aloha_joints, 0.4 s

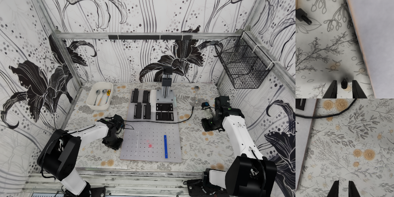R joints -14 72 58 -58 -7 -21, 261 -348 145, 33 5 -94, 14 -99 0, 13. L joints -30 97 54 -46 1 -3, 237 169 19, 1 -1 -100, -45 -89 0, 24. Camera -128 -11 869, 65 -3 -76, -7 -100 -2
[-0.529, 1.699, 0.936, -0.804, 0.023, -0.052, 0.26, -0.245, 1.259, 1.014, -1.015, -0.126, -0.360, 0.14]

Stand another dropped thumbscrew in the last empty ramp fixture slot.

[-0.529, 1.710, 0.926, -0.797, 0.023, -0.043, 0.26, -0.245, 1.259, 1.014, -1.014, -0.126, -0.360, 0.13]
